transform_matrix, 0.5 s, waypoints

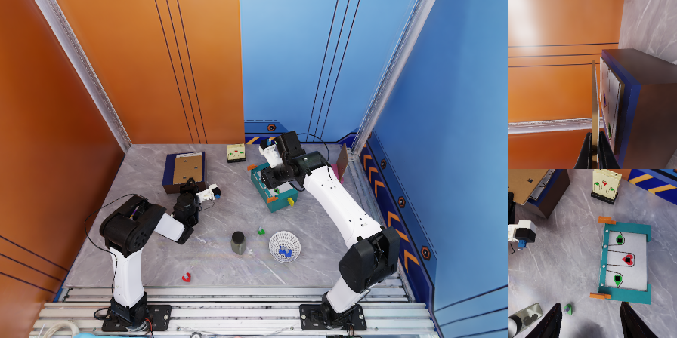R 379 -117 246, 50 33 -80, 55 -84 -1, 54. L 462 194 109, 99 15 -6, -6 1 -100, 5. Camera -134 -58 879, 65 0 -76, 0 -100 0
right matrix: 0.671 0.548 0.500 0.379 0.434 -0.837 0.334 -0.117 0.601 -0.006 -0.799 0.246; gripper: 0.054
left matrix: 0.151 -0.064 0.986 0.462 -0.988 0.014 0.152 0.194 -0.023 -0.998 -0.061 0.109; gripper: 0.005

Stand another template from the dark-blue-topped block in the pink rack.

right matrix: 0.768 0.194 0.610 0.426 -0.196 -0.836 0.513 -0.182 0.609 -0.514 -0.604 0.325; gripper: 0.056
left matrix: -0.277 0.009 0.961 0.455 -0.922 -0.283 -0.264 0.052 0.269 -0.959 0.087 0.195; gripper: 0.000
